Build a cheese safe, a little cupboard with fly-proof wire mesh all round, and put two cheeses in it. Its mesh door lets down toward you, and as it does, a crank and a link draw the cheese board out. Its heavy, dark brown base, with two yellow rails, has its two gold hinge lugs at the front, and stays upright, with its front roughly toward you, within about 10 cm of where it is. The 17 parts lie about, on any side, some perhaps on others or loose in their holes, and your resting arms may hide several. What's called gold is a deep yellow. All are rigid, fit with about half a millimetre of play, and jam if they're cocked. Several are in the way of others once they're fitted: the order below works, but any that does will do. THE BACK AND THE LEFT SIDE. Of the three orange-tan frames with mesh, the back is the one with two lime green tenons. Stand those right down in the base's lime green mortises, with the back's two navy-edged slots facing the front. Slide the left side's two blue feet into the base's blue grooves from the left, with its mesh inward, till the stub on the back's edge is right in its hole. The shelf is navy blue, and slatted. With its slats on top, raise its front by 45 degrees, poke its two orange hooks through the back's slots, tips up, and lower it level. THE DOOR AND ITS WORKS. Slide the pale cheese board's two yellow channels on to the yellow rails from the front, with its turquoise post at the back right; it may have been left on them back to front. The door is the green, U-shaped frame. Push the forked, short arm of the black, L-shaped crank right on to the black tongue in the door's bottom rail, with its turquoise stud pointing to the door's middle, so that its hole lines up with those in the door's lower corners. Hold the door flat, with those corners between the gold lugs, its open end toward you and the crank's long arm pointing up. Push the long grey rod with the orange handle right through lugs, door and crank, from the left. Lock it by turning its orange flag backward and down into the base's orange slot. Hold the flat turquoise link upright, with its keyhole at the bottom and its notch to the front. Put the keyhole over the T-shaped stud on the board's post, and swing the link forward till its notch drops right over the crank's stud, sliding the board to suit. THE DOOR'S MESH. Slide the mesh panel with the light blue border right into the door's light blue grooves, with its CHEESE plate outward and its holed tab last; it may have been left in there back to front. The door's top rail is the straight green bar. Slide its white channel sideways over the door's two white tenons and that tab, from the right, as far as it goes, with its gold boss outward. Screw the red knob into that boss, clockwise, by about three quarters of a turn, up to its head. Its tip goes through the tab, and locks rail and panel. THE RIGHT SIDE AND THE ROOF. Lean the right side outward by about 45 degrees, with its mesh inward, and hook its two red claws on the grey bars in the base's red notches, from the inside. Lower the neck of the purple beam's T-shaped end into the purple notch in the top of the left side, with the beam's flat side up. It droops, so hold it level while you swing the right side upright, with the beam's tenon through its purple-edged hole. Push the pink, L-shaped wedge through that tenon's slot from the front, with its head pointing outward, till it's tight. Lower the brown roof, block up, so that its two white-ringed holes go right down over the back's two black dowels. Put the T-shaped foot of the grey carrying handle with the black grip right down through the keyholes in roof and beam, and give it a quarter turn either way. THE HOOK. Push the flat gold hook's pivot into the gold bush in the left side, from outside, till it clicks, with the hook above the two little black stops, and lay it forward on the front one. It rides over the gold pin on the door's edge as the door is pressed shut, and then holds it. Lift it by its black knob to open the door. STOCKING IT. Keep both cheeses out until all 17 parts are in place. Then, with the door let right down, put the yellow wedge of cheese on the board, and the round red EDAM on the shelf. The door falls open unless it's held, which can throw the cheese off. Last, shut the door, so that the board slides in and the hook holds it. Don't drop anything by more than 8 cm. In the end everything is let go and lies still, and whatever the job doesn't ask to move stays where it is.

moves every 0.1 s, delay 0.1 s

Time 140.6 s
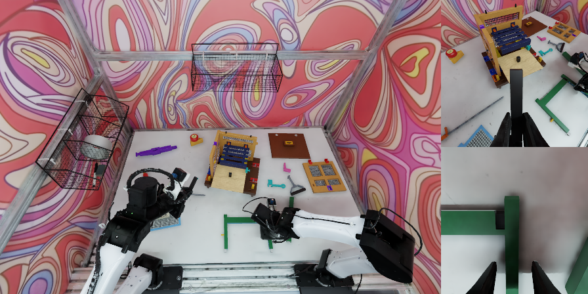C551 R548721319500597524600500499039 L473660333555551566577499437012

R498504501
R499503501
R500503500
R500503500
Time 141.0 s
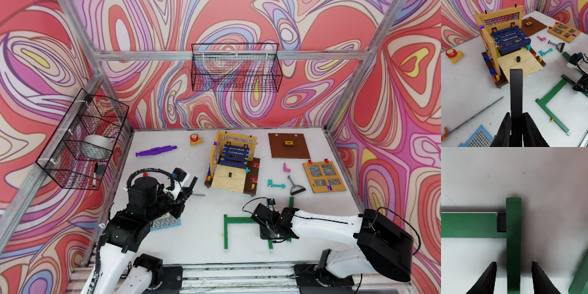C551 R548721319499597525600501499039 L473660333555551566577499437012

R500503500
R500502500
hold
hold
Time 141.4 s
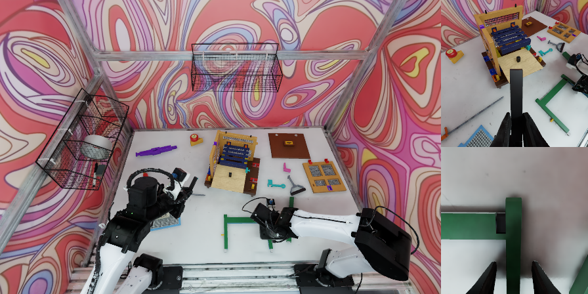C551 R548722319500597524600500500039 L473660333555551566577499437012

hold
R500500500500501500462
R500500500500501500462
R500500500500501500484
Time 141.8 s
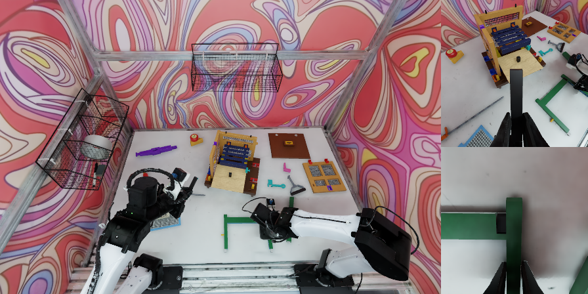C551 R547722319500597524600500500016 L473660333555551566577499437012

R500500500500501500488
R500500500500501500488
R500500500500501500488
R500496500
R500492500
R500483500
R499474500
R498464501
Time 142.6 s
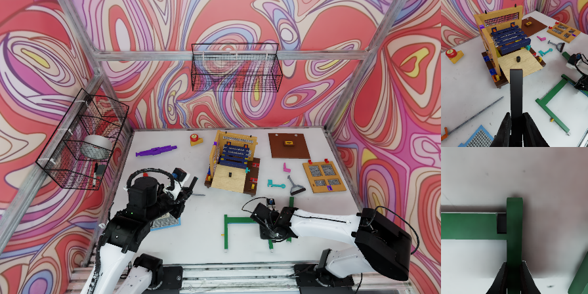C551 R548721319501597523600499500014 L473660333555551566577499437012

R497457502
R498467502
R500479500
R502490499
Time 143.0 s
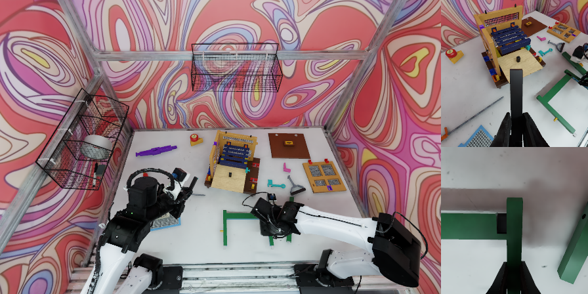C551 R547712320499597524600501500014 L473660333555551566577499437012

R501492500
R498491502
R496491503502500503490
R496491503502500503490
